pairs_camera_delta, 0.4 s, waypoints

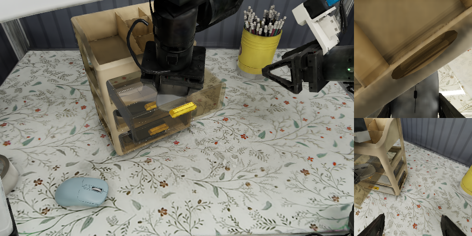R 200 -104 488, -66 -15 74, 71 -45 54, 72. L -7 -58 488, -3 45 89, 99 11 -2, 55. Camera 497, 1 -71 -70

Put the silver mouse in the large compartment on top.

R: position x=+0 y=+0 z=+0 rotation rx=+0.0 ry=+0.0 rz=+0.1 grip=+1 | L: position x=-7 y=-21 z=-43 rotation rx=-2.2 ry=+15.9 rz=+15.9 grip=-11
